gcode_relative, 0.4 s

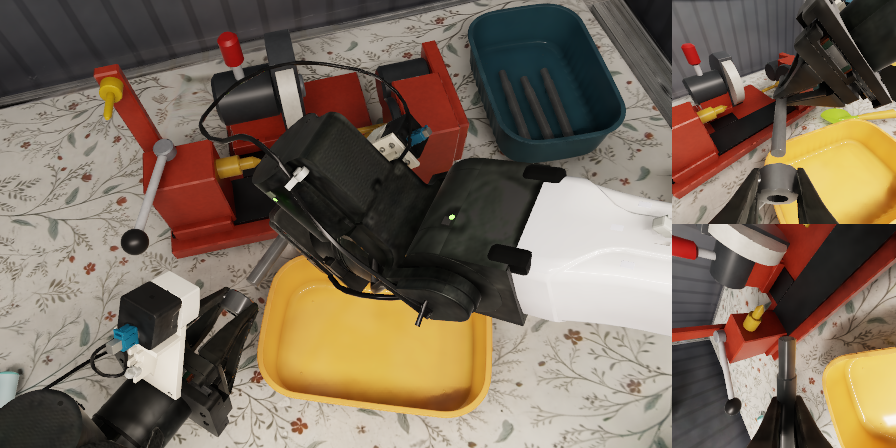R 319 -3 180, 63 33 -70, -50 -52 -69, 12. L 243 78 176, 71 -67 -24, -69 -73 0, 28. Camera 61 -12 625, 48 -4 -88, -22 -97 -8

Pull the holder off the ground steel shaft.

T1 G91 G1 X-1.0 Y-1.6 Z-2.2 A-0.7 B0.7 C2.8 S0.0
T2 G91 G1 X2.9 Y29.9 Z0.7 A1.9 B2.5 C7.2 S15.3
